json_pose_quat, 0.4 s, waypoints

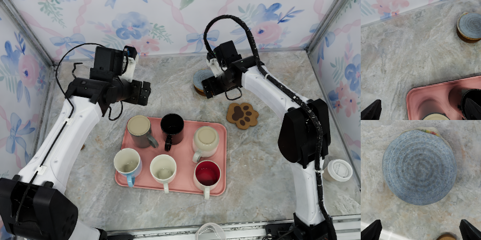R 518 -111 82, 39 14 -91, 36 -93 1, 92. L 437 177 222, 59 -21 -78, -34 -94 0, 93. Camera -1 58 834, 46 -3 -89, -7 -100 0
{"right": {"position": [0.518, -0.111, 0.082], "rotation": [0.036, -0.960, -0.178, -0.212], "gripper": 0.092}, "left": {"position": [0.437, 0.177, 0.222], "rotation": [0.057, 0.930, -0.164, 0.325], "gripper": 0.093}}

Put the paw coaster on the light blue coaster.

{"right": {"position": [0.483, -0.130, 0.085], "rotation": [0.013, -0.984, 0.008, -0.177], "gripper": 0.093}, "left": {"position": [0.437, 0.176, 0.222], "rotation": [0.056, 0.930, -0.163, 0.325]}}
